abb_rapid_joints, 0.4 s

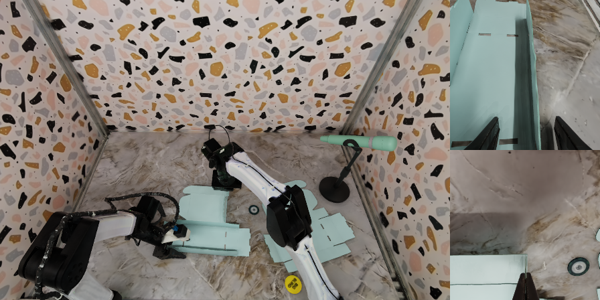R joints 38 137 128 -76 7 41, 399 -27 79, 16 -5 -99, -6 -100 4, 0. L joints -13 97 36 -26 50 78, 200 124 18, -12 -77 -63, -99 9 9, 55. Camera -74 -29 859, 65 2 -76, 2 -100 -1
T_ROB_R: MoveAbsJ [37.9,137.5,128.0,-75.6,7.2,40.5], vmax, fine, tool0;
T_ROB_R: g_MoveTo 0.4;
T_ROB_L: MoveAbsJ [-12.7,96.7,36.1,-25.5,50.5,77.6], vmax, fine, tool0;
T_ROB_L: g_MoveTo 55.4;

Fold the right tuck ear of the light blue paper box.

T_ROB_R: MoveAbsJ [37.2,139.8,129.4,-76.6,5.0,40.2], vmax, fine, tool0;
T_ROB_R: g_MoveTo 0.0;
T_ROB_L: MoveAbsJ [-12.4,98.0,36.6,-23.8,45.7,77.2], vmax, fine, tool0;
T_ROB_L: g_MoveTo 56.4;
